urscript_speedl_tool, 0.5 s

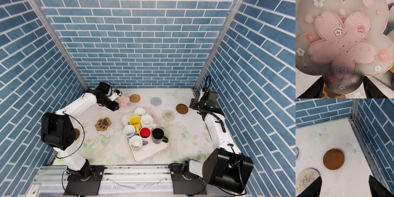R 354 581 438, 20 67 72, 96 0 -27, 74. L -253 665 469, 22 93 30, 85 -3 -53, 66. Camera 801, 1 77 64, 100 -1 0

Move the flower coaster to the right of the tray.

speedl(in_tool([0.000, 0.000, 0.000, 0.00, 0.00, 0.00]), a=5) # right
rq_move(55) # right
speedl(in_tool([0.062, 0.282, -0.034, -0.17, 0.14, 0.44]), a=5) # left
rq_move(87) # left
